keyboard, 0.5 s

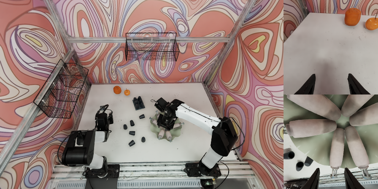R 132 777 350, -15 99 -4, 90 12 -42, 42. L -275 826 477, -20 47 86, 98 3 21, 56. Camera 896, 0 78 63, 100 1 0

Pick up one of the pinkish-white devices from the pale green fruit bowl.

R> a5 f27 w3 k3 l3 x1 L> d58 r39 s38 k10 q17 l36 x2
